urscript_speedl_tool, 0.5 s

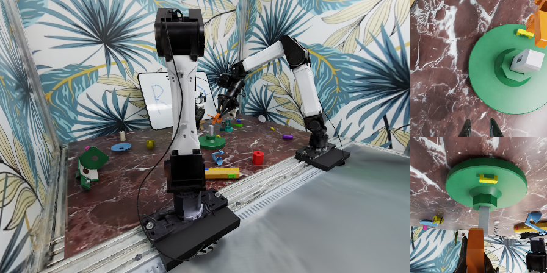R 71 219 850, -50 74 -45, 72 7 -69, 13. L -43 253 762, 18 86 48, 89 7 -45, 15. Camera 349, 0 36 93, 100 0 0

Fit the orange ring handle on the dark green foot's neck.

speedl(in_tool([0.004, 0.003, 0.005, -0.01, 0.00, 0.00]), a=5) # right
rq_move(255) # right
speedl(in_tool([0.005, 0.053, 0.008, 0.66, 0.17, 0.97]), a=5) # left
rq_move(215) # left
